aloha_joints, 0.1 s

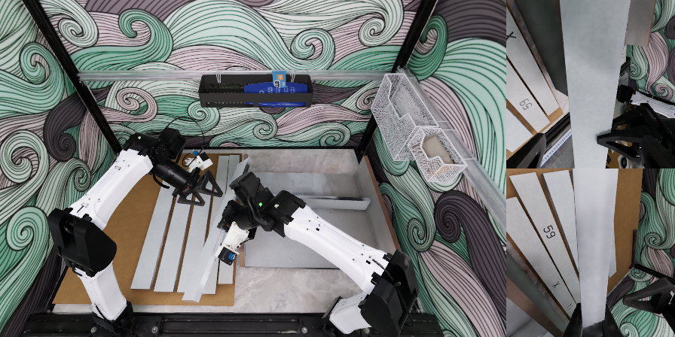R joints 47 83 75 -44 -18 -111, 219 15 236, 17 64 -75, 19 72 67, 15. L joints -21 107 109 -85 48 -8, 295 59 265, -19 -72 -66, -18 -64 75, 92. Camera -127 -75 895, 65 1 -76, 0 -100 -1
[-0.364, 1.867, 1.896, -1.482, 0.835, -0.145, 0.99, 0.828, 1.453, 1.316, -0.774, -0.319, -1.938, 0.16]

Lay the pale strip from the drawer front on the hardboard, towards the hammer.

[-0.364, 1.867, 1.896, -1.482, 0.835, -0.145, 0.99, 0.826, 1.442, 1.305, -0.771, -0.318, -1.937, 0.00]
